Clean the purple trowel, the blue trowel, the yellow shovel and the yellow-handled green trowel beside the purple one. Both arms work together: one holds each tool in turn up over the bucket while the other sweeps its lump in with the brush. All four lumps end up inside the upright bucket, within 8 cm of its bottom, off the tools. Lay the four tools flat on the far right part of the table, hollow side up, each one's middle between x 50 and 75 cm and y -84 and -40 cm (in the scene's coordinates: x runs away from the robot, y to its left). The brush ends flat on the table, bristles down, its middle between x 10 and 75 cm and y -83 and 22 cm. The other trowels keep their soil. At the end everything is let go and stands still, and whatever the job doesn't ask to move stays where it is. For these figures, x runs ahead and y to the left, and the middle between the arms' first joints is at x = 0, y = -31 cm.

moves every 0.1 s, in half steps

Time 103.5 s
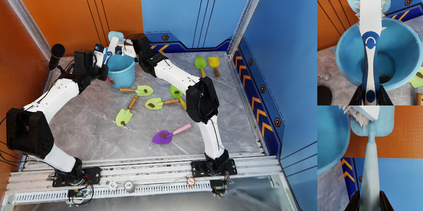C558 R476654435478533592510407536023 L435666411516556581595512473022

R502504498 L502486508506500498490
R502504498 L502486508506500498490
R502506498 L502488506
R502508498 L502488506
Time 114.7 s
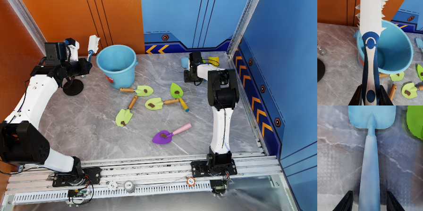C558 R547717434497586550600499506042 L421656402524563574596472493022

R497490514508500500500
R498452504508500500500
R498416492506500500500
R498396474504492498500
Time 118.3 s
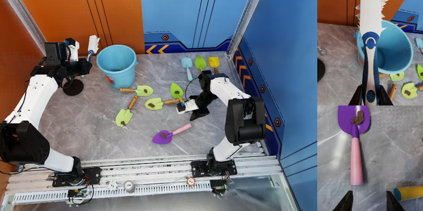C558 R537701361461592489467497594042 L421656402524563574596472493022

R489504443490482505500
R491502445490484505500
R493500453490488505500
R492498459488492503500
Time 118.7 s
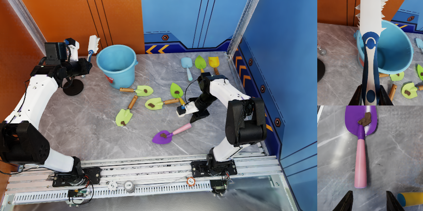C558 R536702358461591487462497592042 L421656402524563574596472493022

R492496461488494503500
R494496462488496503500
R494496462488496503500
R496498466490496503500
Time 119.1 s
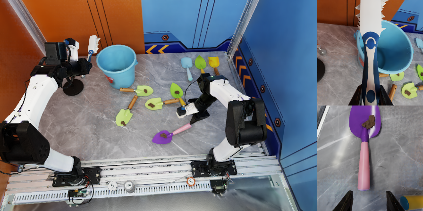C558 R536701356461591484461499592042 L421656402524563574596472493022

R495498476492498502500
R497498488
R498500494
R500500500
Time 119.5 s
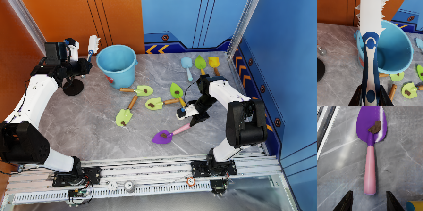C558 R535701353460590481460501591042 L421656402524563574596472493022

hold
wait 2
R494528498
R488552495
R484562495
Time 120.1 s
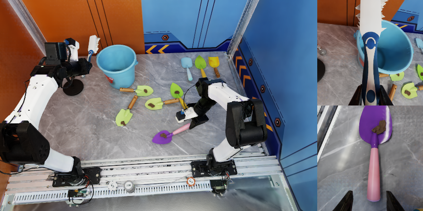C558 R535705350461590479459503591043 L421656402524563574596472493022

R484558505
R483550515506502500500
R485546515506502500500
R487540515
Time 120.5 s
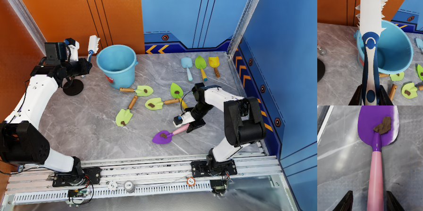C558 R533712349461590480458502591043 L421656402524563574596472493022

R491530513
R493526514
R493524510
R492528508
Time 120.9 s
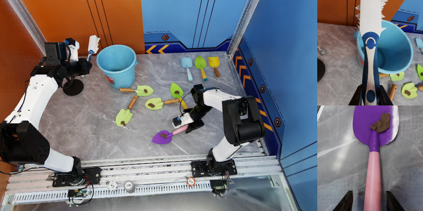C558 R532715350461590482458500591043 L421656402524563574596472493022

R492528506
R492528506
R494522508
R494518508
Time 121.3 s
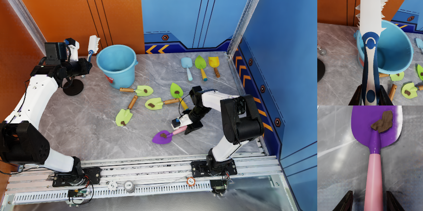C558 R531717350461590482458500591043 L421656402524563574596472493022

R496514508
R498512506
R498512504
R498510504
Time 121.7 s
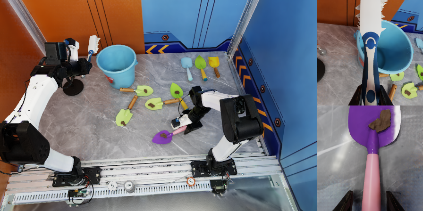C558 R531718350461590482459500591043 L421656402524563574596472493022

R498508502
R498504502
hold
hold
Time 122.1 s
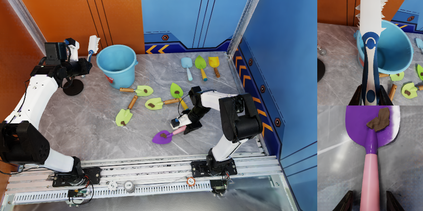C558 R530719351461590482459500591043 L421656402524563574596472493022

hold
hold
R502500498500500500460
R500500500500500500460
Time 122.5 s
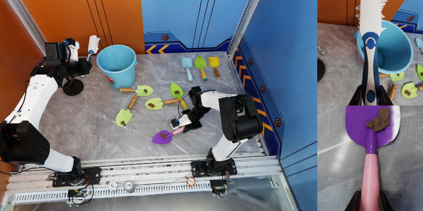C558 R530719351461590482459500591022 L421656402524563574596472493022

R500500500500500500477
R502500500500500500479
R502500500500500500479
R500500500500500500479
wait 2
R502470502
R504438502
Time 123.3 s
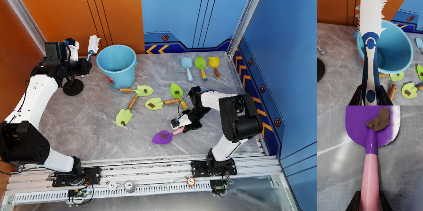C558 R531718350461590481459502591021 L421656402524563574596472493022

R499408518506502498490
R492386538516504499490
R483382555524510497490
R480388563526514494490
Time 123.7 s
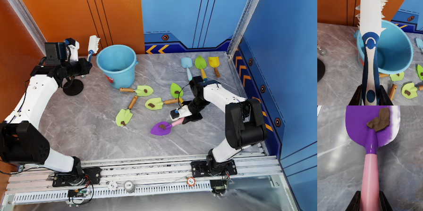C558 R528703357460591490461493592021 L421656402524563574596472493022

R473392577531518492490
R470392592537522490490
R468390604543526493490
R467388610544528495490
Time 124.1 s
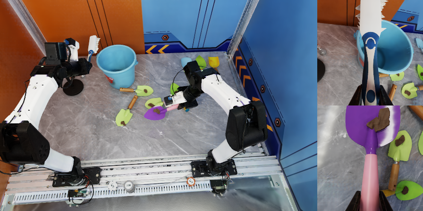C558 R522688370462592508467478592021 L421656402524563574596472493022

R467392616546530495490
R465394622546532497490
R460398630550532499490
R458396636552534501490
